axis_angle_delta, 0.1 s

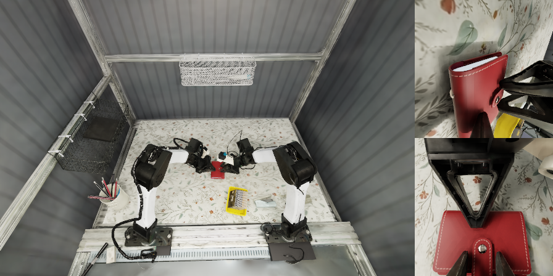R 331 -46 31, 5 75 -66, 100 -8 -1, 27. L 327 6 31, -4 -75 -66, 0 -66 75, 0. Camera -148 42 876, 64 -1 -77, -2 -100 -1

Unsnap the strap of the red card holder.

right rotation: 0.43 -0.90 -0.10 0.2; gripper: 2.1
left position: 0.1 -0.1 -1.8; rotation: -0.62 0.18 -0.76 1.2; gripper: 0.0
